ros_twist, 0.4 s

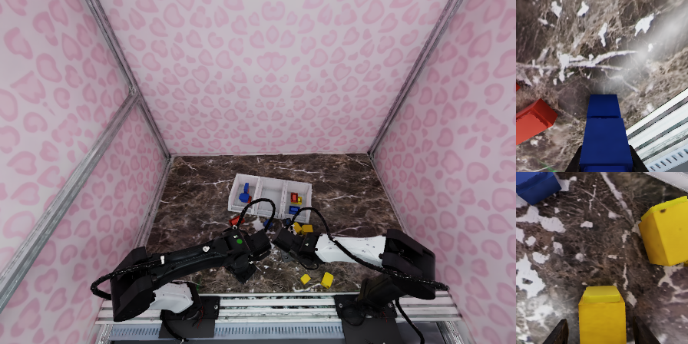R 198 -60 27, 41 9 -91, 24 -97 1, 53. L 97 126 75, -1 1 -100, -70 -71 0, 31. Camera -116 58 889, 64 1 -77, -1 -100 -1

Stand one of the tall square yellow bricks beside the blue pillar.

right_twist: {linear: {x: -0.003, y: -0.001, z: 0.002}, angular: {x: 0.01, y: 0.00, z: 0.01}}
right_gripper: {position: 0.013}
left_twist: {linear: {x: -0.026, y: 0.047, z: -0.015}, angular: {x: 0.19, y: 0.10, z: -0.02}}
left_gripper: {position: 0.000}
